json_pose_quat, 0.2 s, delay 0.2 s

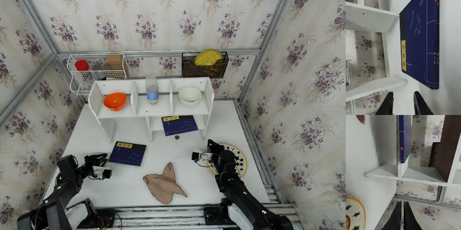R 303 -255 150, 97 15 -20, 20 2 98, 2. L 262 284 83, 76 -48 -43, -43 11 -89, 26. Camera -144 -63 876, 66 -1 -75, -2 -100 -1
{"right": {"position": [0.303, -0.255, 0.150], "rotation": [0.408, 0.507, 0.587, 0.481], "gripper": 0.002}, "left": {"position": [0.262, 0.284, 0.083], "rotation": [0.226, -0.459, 0.711, -0.482], "gripper": 0.026}}

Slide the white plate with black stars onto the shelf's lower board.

{"right": {"position": [0.273, -0.273, 0.132], "rotation": [0.396, 0.623, 0.562, 0.373], "gripper": 0.009}, "left": {"position": [0.268, 0.226, 0.109], "rotation": [0.242, -0.427, 0.694, -0.527]}}
